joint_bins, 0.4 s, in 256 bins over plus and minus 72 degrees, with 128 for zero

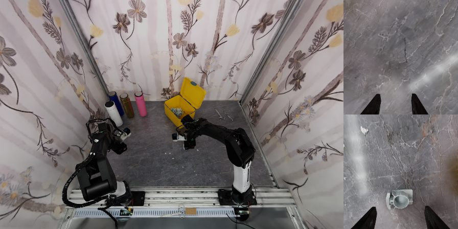R joints 35 114 83 -51 -9 -52, 311 -45 45, 1 21 -98, 100 -2 1, 65. L joints 23 82 52 -49 18 54, 270 362 78, 28 -20 -94, -58 -82 0, 41. Camera -131 62 897, 63 -1 -77, -1 -100 1

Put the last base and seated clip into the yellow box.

128 129 127 130 128 128 167 128 128 128 128 128 128 105
